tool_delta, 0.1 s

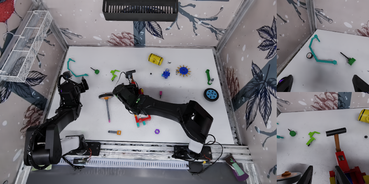R -71 751 428, -17 49 85, 98 14 11, 37. L -378 770 471, -27 32 91, 96 1 28, 93. Camera 908, -1 89 45, 100 1 0

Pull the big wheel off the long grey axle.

R477477498499502500499 L500500500
